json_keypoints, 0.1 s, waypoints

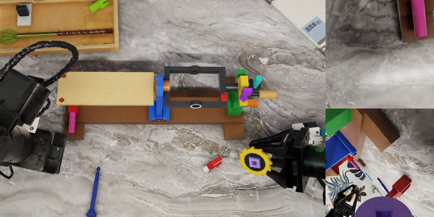R 206 -203 69, 25 84 -48, -66 -21 -72, 40. L 204 213 95, 22 0 -98, -18 -98 -4, 86. Camera -4 -6 834, 36 -2 -93, 1 -100 3
{"right": {"points": [175.9, -304.1, 125.9, 225.7, -196.6, 90.2, 186.2, -209.3, 47.1]}, "left": {"points": [177.4, 213.3, 212.4, 193.9, 161.1, 93.1, 213.3, 265.3, 97.4]}}

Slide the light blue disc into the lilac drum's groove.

{"right": {"points": [175.6, -304.5, 126.3, 213.2, -201.6, 76.2, 200.1, -205.8, 61.6]}, "left": {"points": [187.5, 294.0, 206.6, 195.5, 235.9, 89.0, 168.8, 339.7, 84.8]}}
